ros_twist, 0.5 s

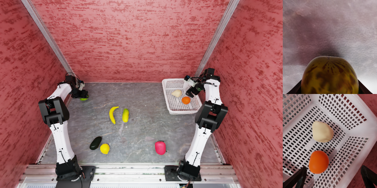R 530 -454 147, 48 15 -86, 67 -69 26, 90. L 543 436 36, 35 0 -94, 0 -100 0, 64. Camera -51 -62 800, 63 0 -77, 0 -100 1

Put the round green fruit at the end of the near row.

right_twist: {linear: {x: 0.013, y: 0.010, z: -0.067}, angular: {x: 0.05, y: 0.14, z: 0.06}}
right_gripper: {position: 0.091}
left_twist: {linear: {x: 0.000, y: 0.001, z: 0.000}, angular: {x: 0.00, y: 0.00, z: 0.00}}
left_gripper: {position: 0.060}
